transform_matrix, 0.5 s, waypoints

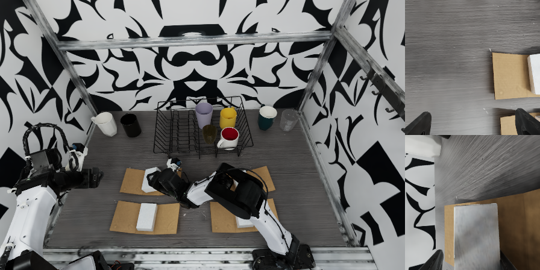R 337 151 46, 59 66 -46, -7 -53 -84, 51. L 309 354 175, 58 -11 -81, -13 -99 3, 79. Camera -101 -44 868, 62 -3 -78, -9 -100 -3
right matrix: 0.808 -0.066 0.585 0.337 -0.525 -0.531 0.665 0.151 0.267 -0.845 -0.464 0.046; gripper: 0.051
left matrix: 0.805 -0.134 0.578 0.309 -0.089 -0.990 -0.106 0.354 0.587 0.034 -0.809 0.175; gripper: 0.079

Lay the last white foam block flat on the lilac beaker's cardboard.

right matrix: 0.801 -0.033 0.598 0.336 -0.527 -0.511 0.678 0.125 0.283 -0.859 -0.427 0.072; gripper: 0.052
left matrix: 0.882 -0.190 0.430 0.350 0.019 -0.899 -0.437 0.332 0.470 0.394 -0.790 0.135; gripper: 0.017
